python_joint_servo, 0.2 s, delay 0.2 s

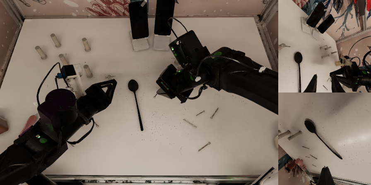R joints 35 98 73 -40 -18 74, 297 -33 128, 14 48 -87, -55 -69 -47, 2. L joints -33 57 20 20 1 -58, 287 118 189, 80 -53 -29, -8 -58 81, 24. Camera 9 30 700, 44 1 -90, 1 -100 -1
right.servo_j([0.603, 1.718, 1.266, -0.691, -0.317, 1.297])
right.gripper.move(0.002)
left.servo_j([-0.570, 0.989, 0.356, 0.355, 0.013, -1.016])
left.gripper.move(0.024)

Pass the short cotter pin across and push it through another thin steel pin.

right.servo_j([0.687, 1.746, 1.376, -0.642, -0.332, 1.615])
right.gripper.move(0.000)
left.servo_j([-0.743, 1.180, 0.363, 0.524, 0.004, -1.012])
left.gripper.move(0.025)
